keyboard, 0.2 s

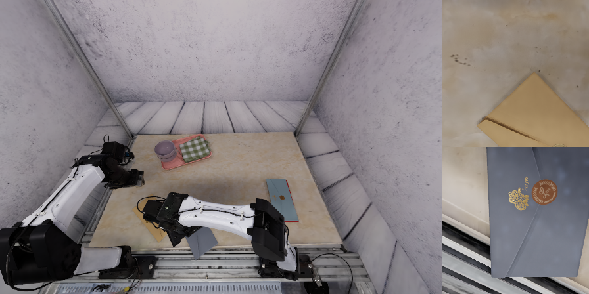R -129 669 164, 1 100 4, 83 -3 55, 72. L -392 640 348, -3 97 24, 100 0 10, 72. Camera 802, -1 75 66, 100 1 0

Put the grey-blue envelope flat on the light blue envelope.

-
